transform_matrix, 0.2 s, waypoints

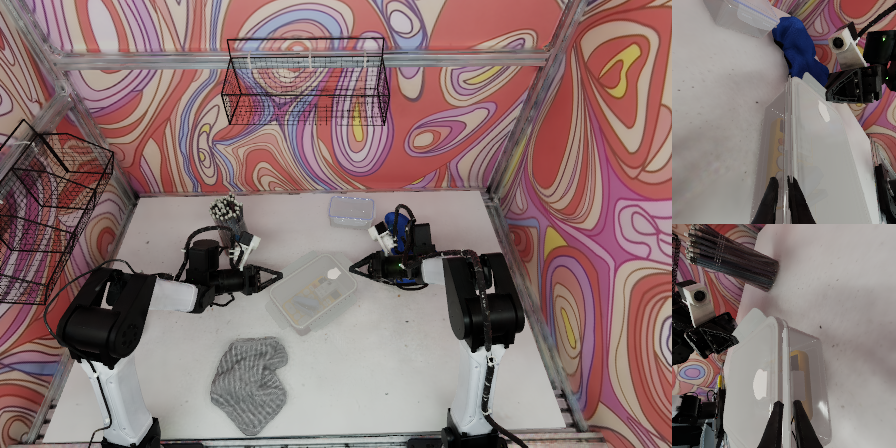R 408 -117 76, 21 90 -38, 33 -43 -84, 5. L 392 82 78, 30 -89 -33, -56 -45 70, 6. Camera -120 -67 905, 63 0 -77, -2 -100 -1
right matrix: 0.922 0.327 0.206 0.408 -0.047 -0.434 0.900 -0.117 0.384 -0.840 -0.384 0.076; gripper: 0.005
left matrix: 0.771 -0.559 0.305 0.392 0.025 -0.451 -0.892 0.082 0.637 0.696 -0.333 0.078; gripper: 0.006

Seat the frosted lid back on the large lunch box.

right matrix: 0.902 0.370 0.225 0.409 -0.057 -0.414 0.909 -0.120 0.429 -0.832 -0.352 0.081; gripper: 0.000
left matrix: 0.744 -0.591 0.313 0.394 0.005 -0.463 -0.886 0.078 0.668 0.661 -0.341 0.086; gripper: 0.000
